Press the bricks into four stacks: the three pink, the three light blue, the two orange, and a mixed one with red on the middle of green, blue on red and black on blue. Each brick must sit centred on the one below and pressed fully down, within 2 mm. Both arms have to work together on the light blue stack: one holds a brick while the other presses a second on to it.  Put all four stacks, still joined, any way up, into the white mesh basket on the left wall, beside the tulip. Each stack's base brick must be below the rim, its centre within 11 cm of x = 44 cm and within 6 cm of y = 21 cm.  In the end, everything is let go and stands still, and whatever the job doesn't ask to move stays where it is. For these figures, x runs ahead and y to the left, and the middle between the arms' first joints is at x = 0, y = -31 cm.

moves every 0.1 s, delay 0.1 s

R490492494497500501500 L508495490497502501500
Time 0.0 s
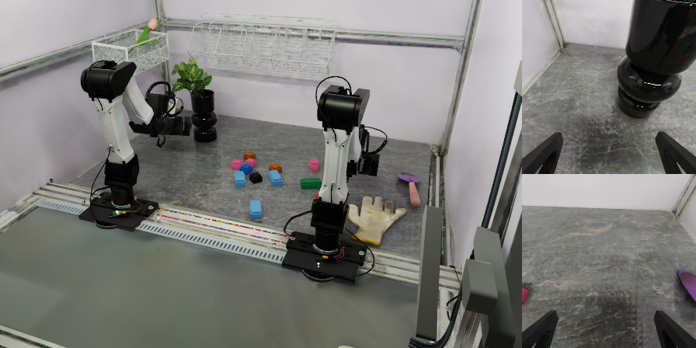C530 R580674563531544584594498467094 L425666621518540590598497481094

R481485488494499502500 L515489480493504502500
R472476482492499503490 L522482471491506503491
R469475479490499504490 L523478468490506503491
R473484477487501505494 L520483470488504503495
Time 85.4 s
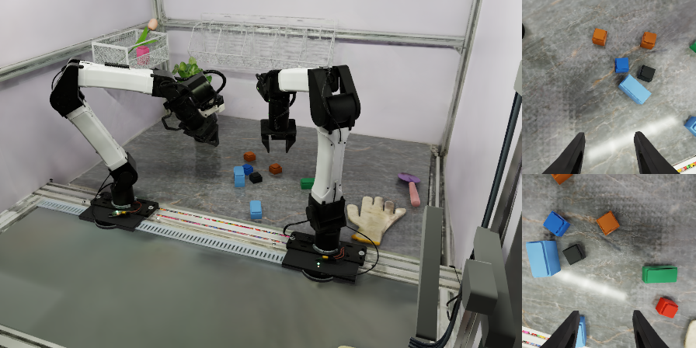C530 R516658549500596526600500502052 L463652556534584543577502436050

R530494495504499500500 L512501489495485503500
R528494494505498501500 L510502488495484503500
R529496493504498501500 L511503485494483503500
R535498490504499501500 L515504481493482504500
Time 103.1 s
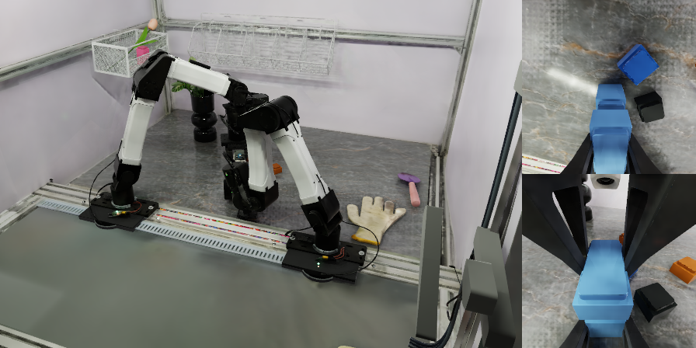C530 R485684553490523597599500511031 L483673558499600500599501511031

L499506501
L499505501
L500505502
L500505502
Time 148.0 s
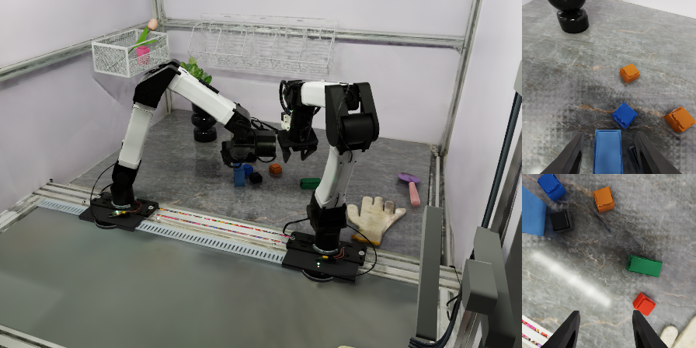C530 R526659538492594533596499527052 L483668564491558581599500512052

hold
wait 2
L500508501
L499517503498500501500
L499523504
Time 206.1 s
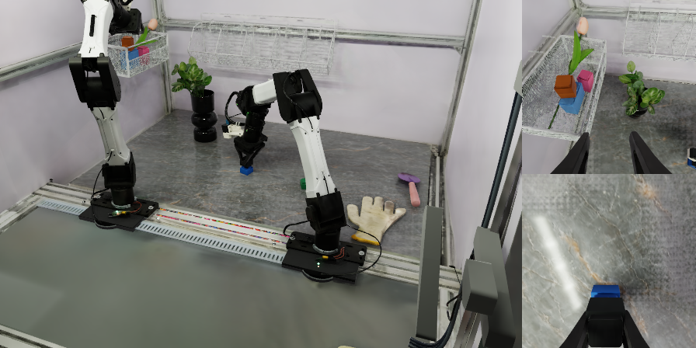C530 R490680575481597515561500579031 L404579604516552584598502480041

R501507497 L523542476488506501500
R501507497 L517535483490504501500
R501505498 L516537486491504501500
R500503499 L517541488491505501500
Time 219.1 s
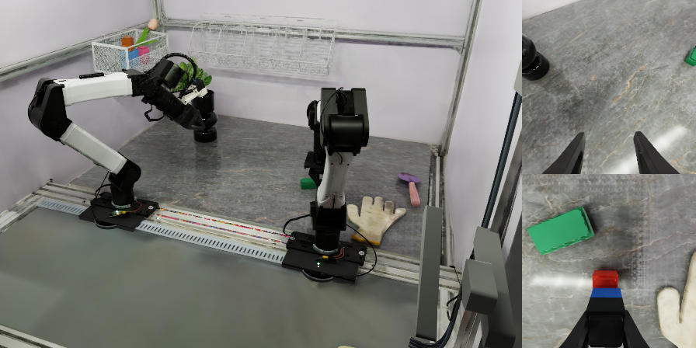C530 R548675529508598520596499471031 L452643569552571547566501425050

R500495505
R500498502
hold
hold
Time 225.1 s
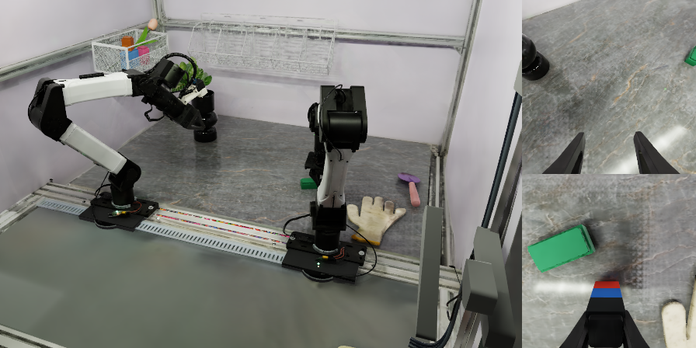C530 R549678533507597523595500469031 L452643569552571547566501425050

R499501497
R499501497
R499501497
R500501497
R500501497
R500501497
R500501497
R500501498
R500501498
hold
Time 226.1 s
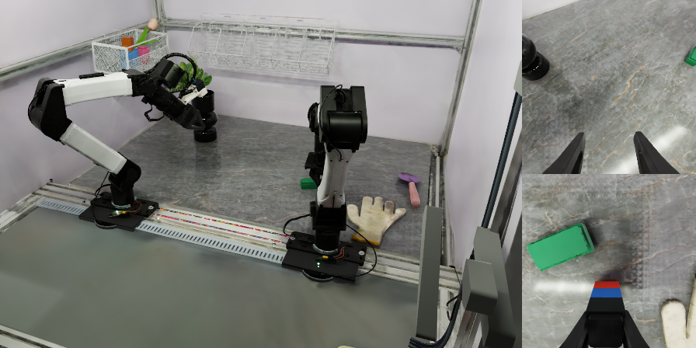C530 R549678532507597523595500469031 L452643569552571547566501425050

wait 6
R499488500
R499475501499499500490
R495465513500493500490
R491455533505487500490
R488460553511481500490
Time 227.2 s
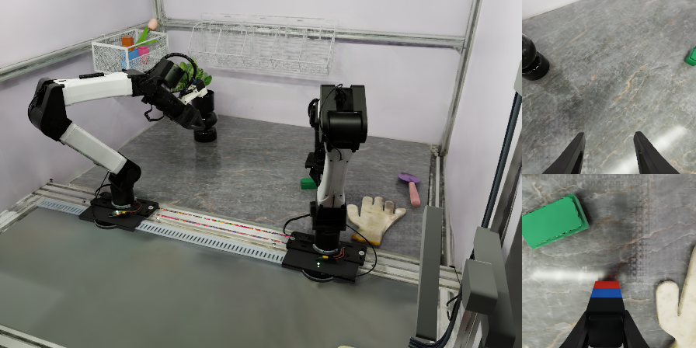C530 R549674528506599512596498471031 L452643569552571547566501425050

R487471555512479500490
R487482548511480500490
R488485546512482500490
R489483546513484501490
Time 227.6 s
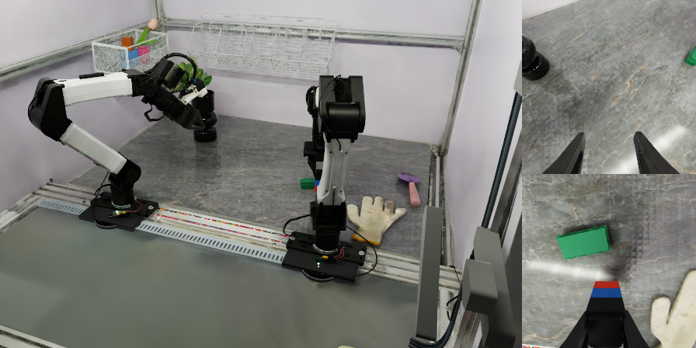C530 R546671535503599511599498487031 L452643569552571547566501425050

R489483547515486501490
R490482546515488501490
R491483543516490501490
R491484542516492501490
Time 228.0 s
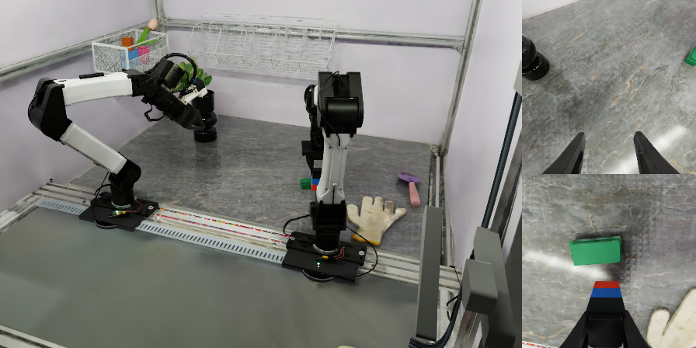C530 R545671539501600510600500498031 L452643569552571547566501425050

R491486541516493500490
R491487541516494500490
R491487541516495500490
R493485539516496501490
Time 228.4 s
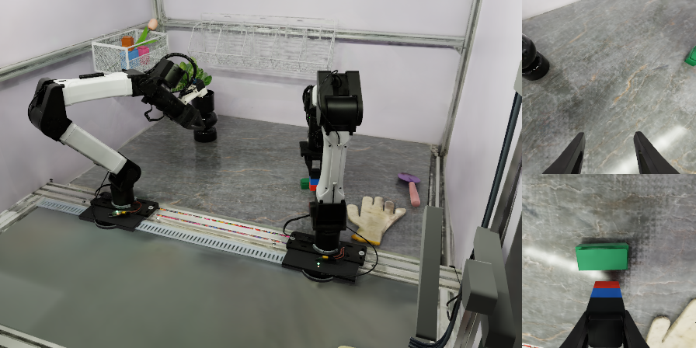C530 R543673541500600510600500503031 L452643569552571547566501425050

R494484537516497501490
R495482536516497501490
R495482535515497501490
R495482535515497501490
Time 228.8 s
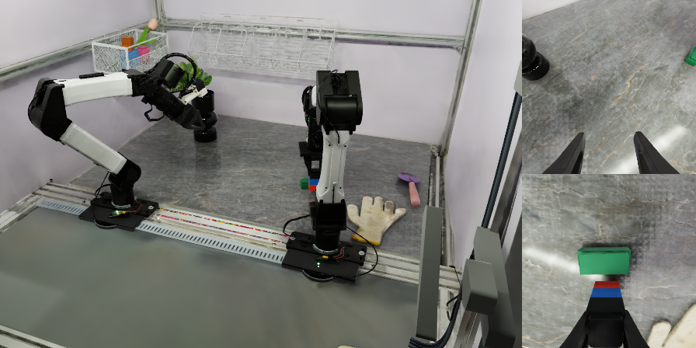C530 R543673542500599510600500504031 L452643569552571547566501425050

R495483535515498501490
R495484532514498500490
R496489524511499500490
R498494515507499500490
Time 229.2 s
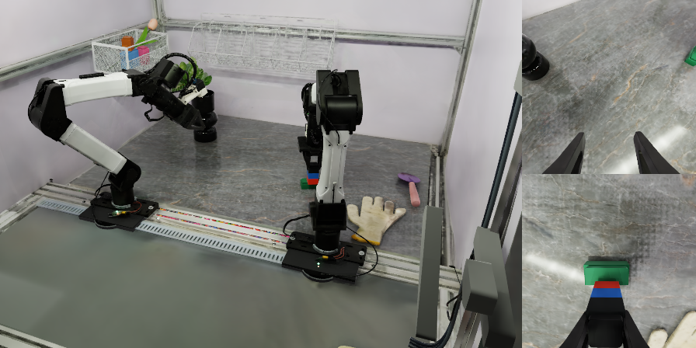C530 R542670547499598518600500506031 L452643569552571547566501425050

R500497509504500500490
R501498505
R501498502
hold
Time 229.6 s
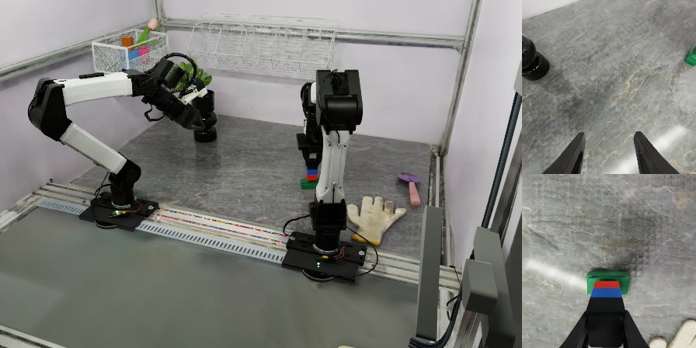C530 R542669550499597523600500507031 L452643569552571547566501425050

hold
hold
R502500499
R502500498
R502500498
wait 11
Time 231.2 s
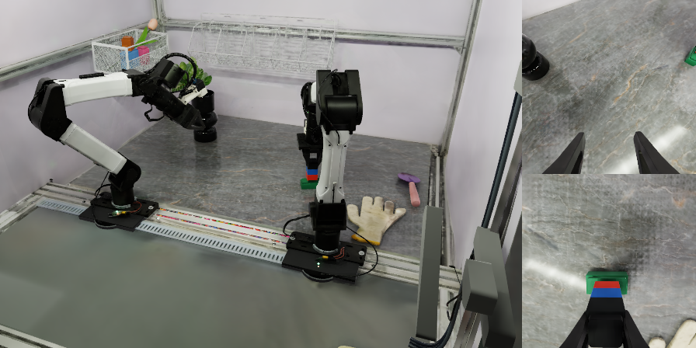C530 R542669550499597523600500507031 L452643569552571547566501425050

hold
R500502500
R500503499
R500504499
R500506499
R500507499
R500508499
R500507500
R500507501
R500507501
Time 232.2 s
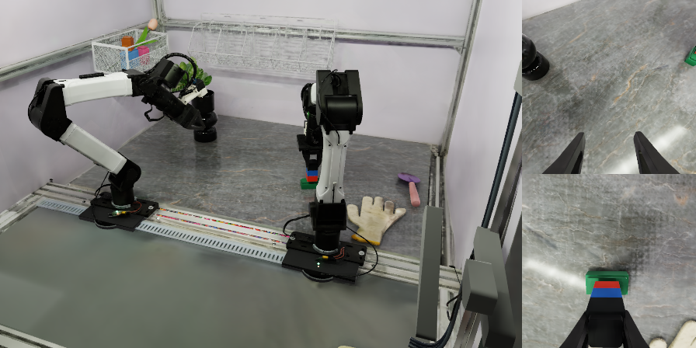C530 R542670550499597523600500507031 L452643569552571547566501425050

R500508500
R500509500
R500509499
R500508500
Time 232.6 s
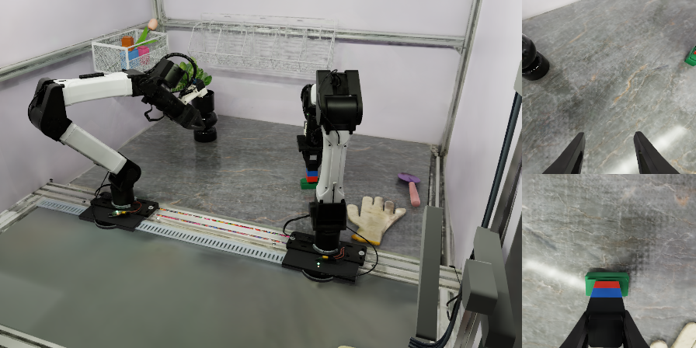C530 R542671550499597523600500507031 L452643569552571547566501425050

R500508500
R500507500
R500507499
R500507499
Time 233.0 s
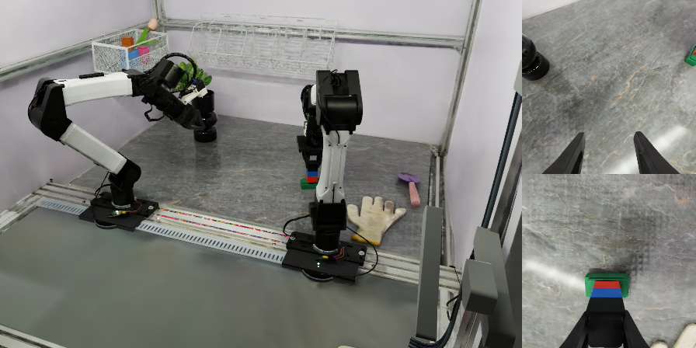C530 R542671550499597524600500507031 L452643569552571547566501425050

R500507499
R500505500
R500504500
R500503499
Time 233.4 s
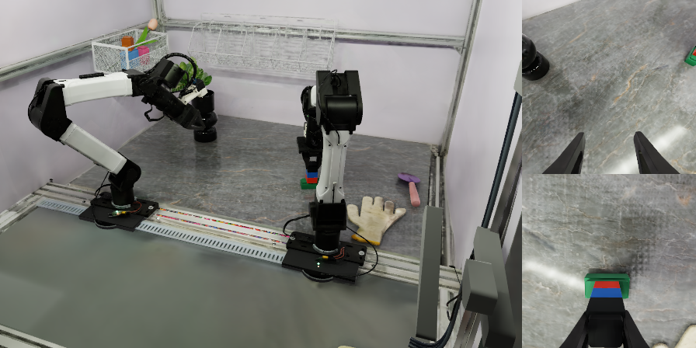C530 R542672550499597524600500507031 L452643569552571547566501425050

R500503499
R500503498
R500503499
R500503499
R500503499
R500503499
R500503499
R500503499
R500505499496500500490
R500508500493500500490
R500511498491500500490
R500512495490500500490
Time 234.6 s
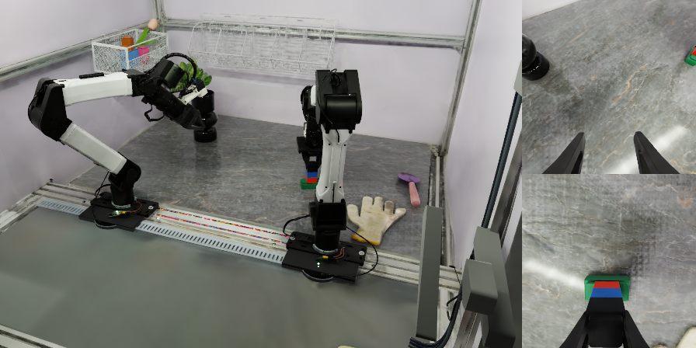C530 R542673552499598521600500507031 L452643569552571547566501425050

R500500500500500500490
hold
hold
hold
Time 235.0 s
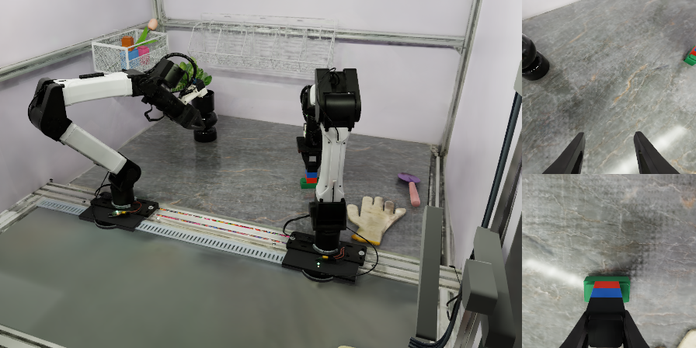C530 R542673552499598521600500507031 L452643569552571547566501425050

hold
R496494498500494500490
R493486497500488500490
R488485495500480500490
R485483494500476500490
R483482495501473500490
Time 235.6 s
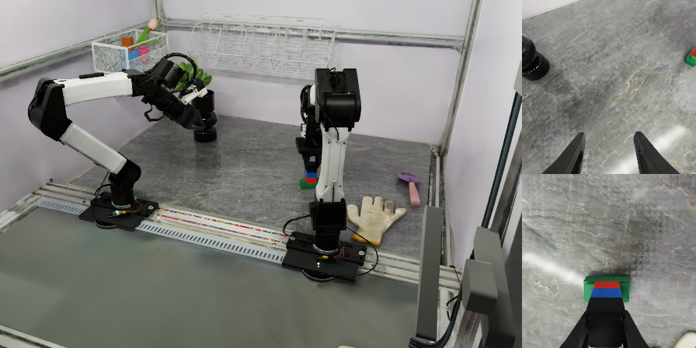C530 R541673551497598520599500516031 L452643569552571547566501425050

R480481496502471501490
R480481497503471501490
R480481498504471502490
R480481499504471502490
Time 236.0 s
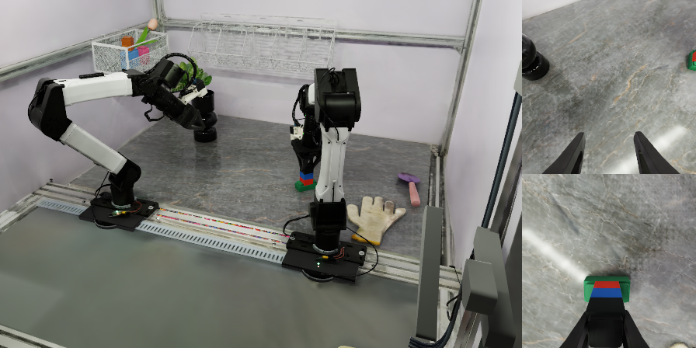C530 R537673549491598515590501544031 L452643569552571547566501425050

R479481500505470502490
R479481500505470502490
R479483500505470502490
R479483499504470502490
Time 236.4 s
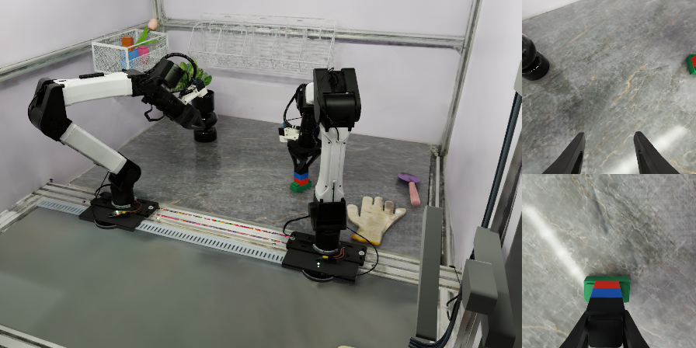C530 R532672548486598513575501566031 L452643569552571547566501425050

R479484499504470502490
R479485499503470502490
R479486498503471502490
R479486497502471502490
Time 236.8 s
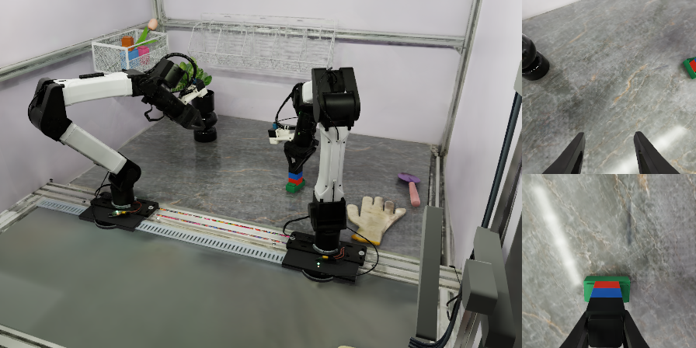C530 R528671547483598510557501582031 L452643569552571547566501425050

R479486496502471502490
R479486496502471503490
R480486495502471503490
R480487495502471503490
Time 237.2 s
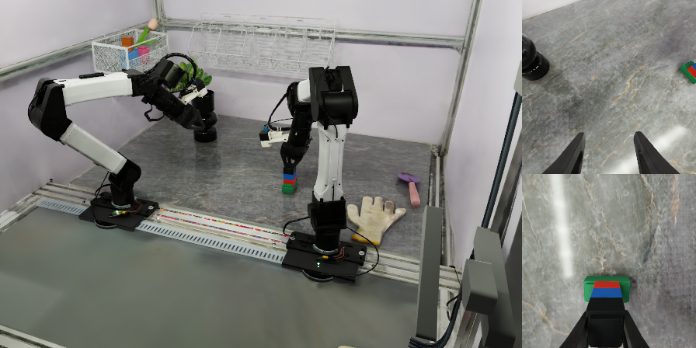C530 R524671546480598505533502594031 L452643569552571547566501425050

R480487495502470503490
R480488495502472503490
R482488495501474503490
R484488495501478503490
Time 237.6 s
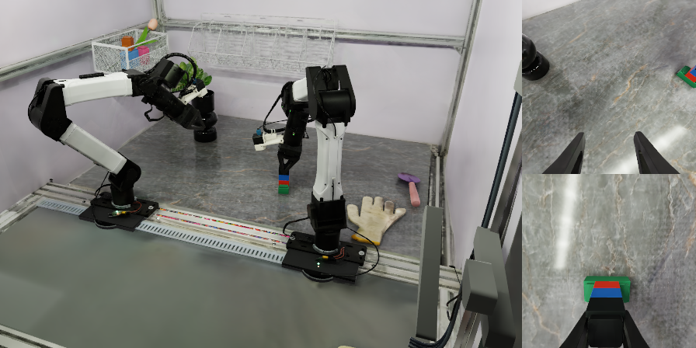C530 R519672546478598501507501600031 L452643569552571547566501425050

R486490495501482503490
R487492495501485503490
R488494496501487502490
R489494496500489502490
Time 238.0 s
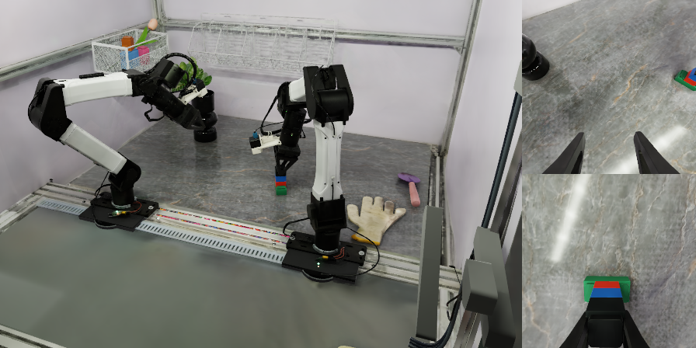C530 R517673545478597497491501600031 L452643569552571547566501425050

R491492497501492502490
R493492498500495502490
R493492498500496502490
R493491498500497502490
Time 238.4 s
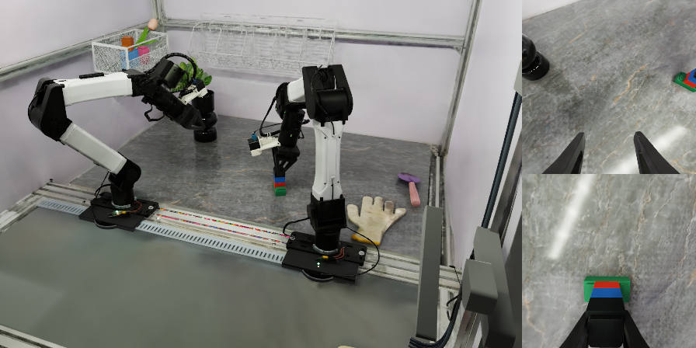C530 R516673545478597496484500599031 L452643569552571547566501425050

R494491498500498502490
R495492498
R497493499
R498494499
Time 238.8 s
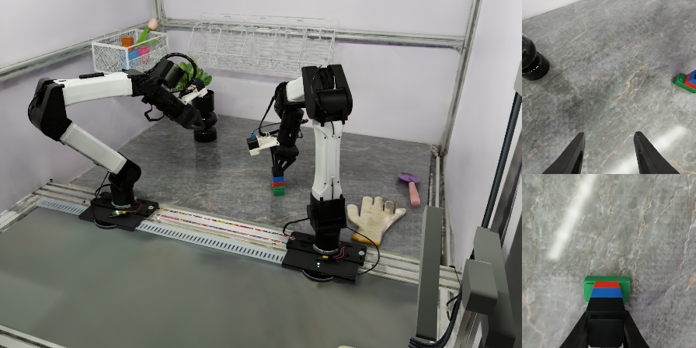C530 R514672544477597496483500598031 L452643569552571547566501425050

R499495499
R500497500
R500497500
R500497501
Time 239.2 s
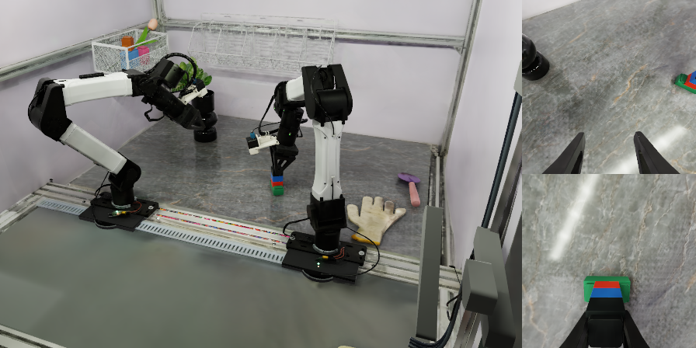C530 R514672544476597495482501598031 L452643569552571547566501425050

R500497501
R500498501
R500498501
R500498501
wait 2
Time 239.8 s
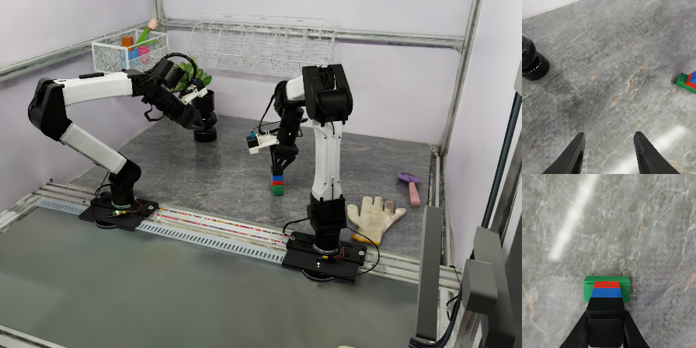C530 R514671544476597495482500598031 L452643569552571547566501425050

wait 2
R500504501
R500509501
R500510501
R501511499
R501511497
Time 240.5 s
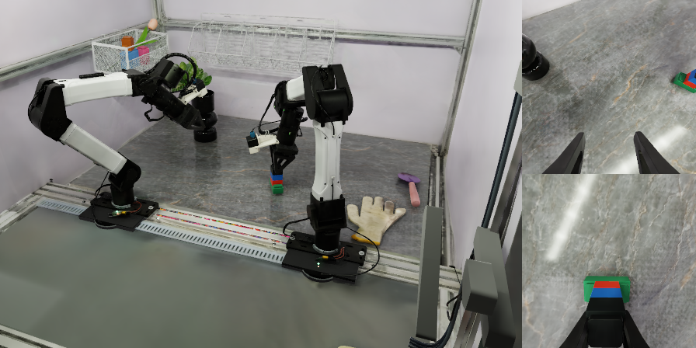C530 R514671545476597497482498598031 L452643569552571547566501425050

R501510496
R501509496
R501509496
R501508496497500499523
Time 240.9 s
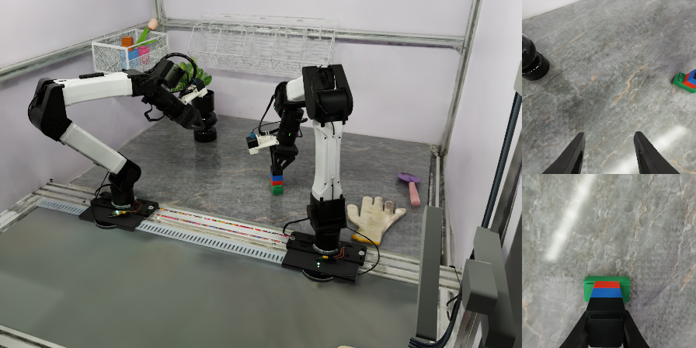C530 R514672545476597498482498598031 L452643569552571547566501425050

R501507497498500499523
R501506497498500499517
R501505497
R501504499
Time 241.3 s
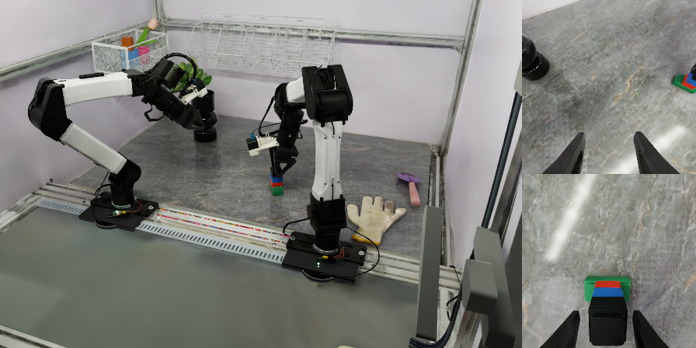C530 R514673545476597497482499598052 L452643569552571547566501425050

R501503500
R501488500
R500472500
R503457501500504500500
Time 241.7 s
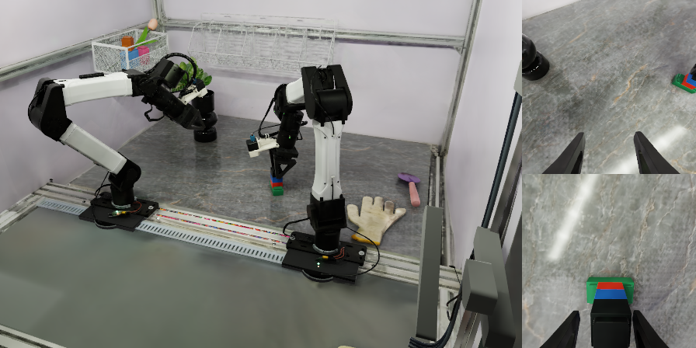C530 R514673544476597495482501598052 L452643569552571547566501425050

R506449500501508501500
R507460496500508500500
R512470493499515501500
R516478494499521501500
